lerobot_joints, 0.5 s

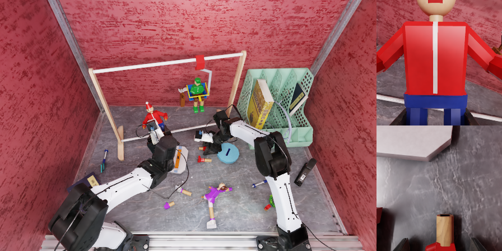R joints 22 138 107 -45 -31 -63, 442 -32 16, 1 54 -84, 100 -2 0, 56. L joints -35 80 43 22 -48 -28, 386 177 239, 96 21 -17, 25 -93 27, 50. Camera -119 73 890, 63 -1 -77, 0 -100 2
{"right_j1.pos": 22.4, "right_j2.pos": 138.2, "right_j3.pos": 107.1, "right_j4.pos": -44.6, "right_j5.pos": -31.0, "right_j6.pos": -62.8, "right_grip.pos": 61, "left_j1.pos": -35.3, "left_j2.pos": 79.9, "left_j3.pos": 42.6, "left_j4.pos": 22.0, "left_j5.pos": -47.6, "left_j6.pos": -27.7, "left_grip.pos": 55}

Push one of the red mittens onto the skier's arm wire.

{"right_j1.pos": 22.4, "right_j2.pos": 138.3, "right_j3.pos": 107.1, "right_j4.pos": -44.3, "right_j5.pos": -30.8, "right_j6.pos": -62.5, "right_grip.pos": 18, "left_j1.pos": -35.3, "left_j2.pos": 79.9, "left_j3.pos": 42.6, "left_j4.pos": 22.0, "left_j5.pos": -47.6, "left_j6.pos": -27.7, "left_grip.pos": 9}
